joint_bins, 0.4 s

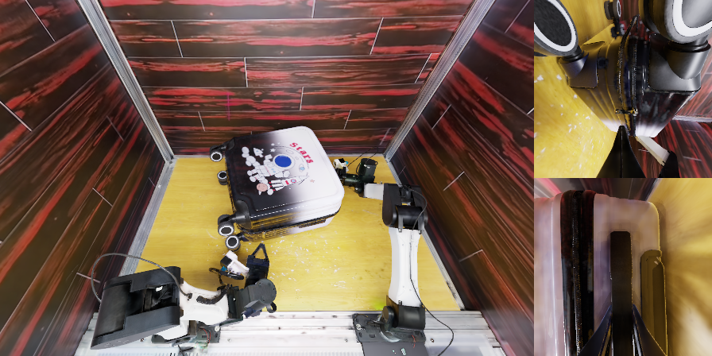R joints -6 148 97 27 -80 66, 549 -192 69, 25 97 -7, -1 -7 -100, 23. L joints -77 86 15 46 -66 -109, 211 80 114, 97 -14 -19, 18 -9 98, 0. Camera -46 58 797, 63 0 -78, 0 -100 -1

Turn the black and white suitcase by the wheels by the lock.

128 128 128 128 128 128 0 142 72 106 109 168 156 40
